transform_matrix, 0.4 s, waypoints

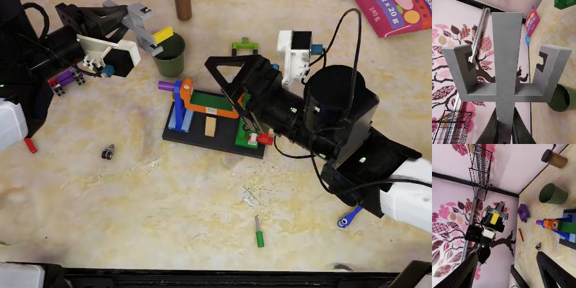R 303 7 267, 61 78 -14, 13 -28 -95, 83. L 432 175 257, 69 -72 -11, -25 -8 -97, 16. Camera -2 12 712, 41 1 -91, 1 -100 -1
right matrix: 0.783 0.126 0.610 0.303 -0.563 -0.275 0.779 0.007 0.266 -0.953 -0.144 0.267; gripper: 0.083
left matrix: -0.683 -0.246 0.688 0.432 -0.692 -0.084 -0.717 0.175 0.235 -0.966 -0.113 0.257; gripper: 0.016

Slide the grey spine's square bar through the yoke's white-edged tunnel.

right matrix: 0.721 0.001 0.693 0.321 -0.691 -0.073 0.719 0.045 0.052 -0.997 -0.052 0.303; gripper: 0.090
left matrix: -0.849 -0.005 0.528 0.414 -0.527 -0.062 -0.848 0.119 0.037 -0.998 0.051 0.296; gripper: 0.000
